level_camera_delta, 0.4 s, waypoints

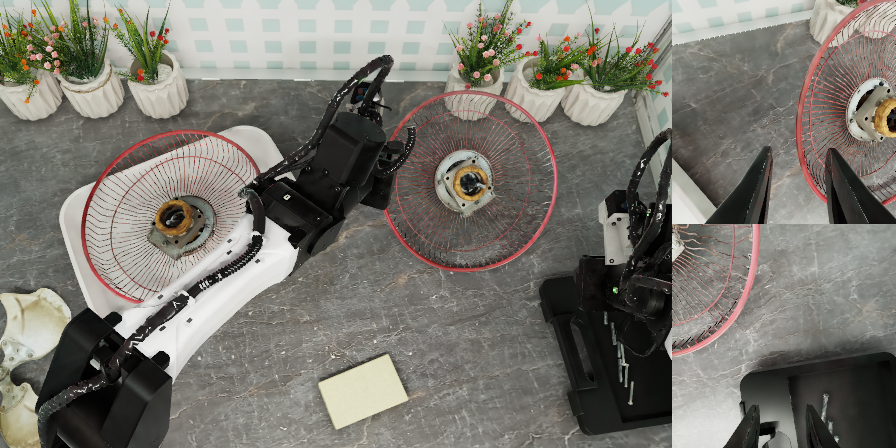R 366 771 295, 1 88 48, 100 0 -2, 32. L 66 711 443, 36 60 71, 92 -12 -37, 33. Camera 867, 2 90 43, 100 -2 0

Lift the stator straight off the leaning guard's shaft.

R450470540529474498518 L500500500500500500501
